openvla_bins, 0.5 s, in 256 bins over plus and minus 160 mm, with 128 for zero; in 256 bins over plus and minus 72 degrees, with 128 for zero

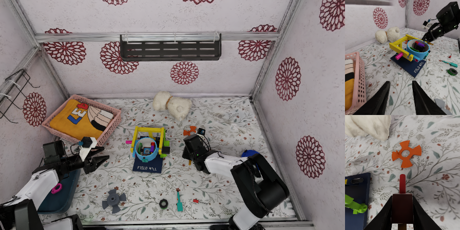R 91 171 960, -9 -2 100, 95 31 9, 30. L -292 163 838, 75 -18 63, 59 61 -53, 44. Camera 900, 0 -65 -76

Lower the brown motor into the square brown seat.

103 102 96 139 93 126 52 128 128 128 128 128 128 131
